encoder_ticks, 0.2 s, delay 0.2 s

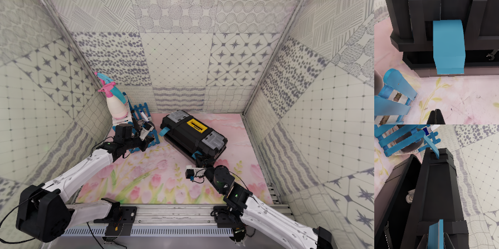R joints 50 37 18 10 16 -63, 226 -113 212, 83 54 -17, 36 -27 89, 13. L joints -15 76 53 -17 21 19, 351 144 181, 57 -55 -60, -70 -72 0, 0. Camera -47 -60 802, 64 -1 -77, 0 -100 0
2618,2466,2247,2163,2228,1331,13,1874,2913,2648,1853,2290,2265,0

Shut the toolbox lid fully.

2746,2563,2174,2314,2414,1244,24,1874,2913,2648,1853,2290,2265,0
